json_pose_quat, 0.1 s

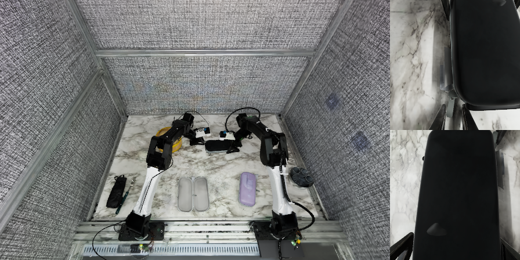R 461 -136 25, -9 57 -82, 100 8 -5, 91. L 497 13 17, 2 -67 -74, -100 -2 -1, 19. Camera -125 60 905, 63 0 -77, 0 -100 -1
{"right": {"position": [0.461, -0.136, 0.025], "rotation": [0.238, -0.651, -0.697, -0.185], "gripper": 0.091}, "left": {"position": [0.497, 0.013, 0.017], "rotation": [0.249, 0.665, -0.654, 0.261], "gripper": 0.019}}

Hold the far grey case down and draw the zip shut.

{"right": {"position": [0.471, -0.141, 0.031], "rotation": [0.223, -0.647, -0.702, -0.199], "gripper": 0.092}, "left": {"position": [0.497, 0.013, 0.023], "rotation": [0.265, 0.661, -0.647, 0.271], "gripper": 0.020}}
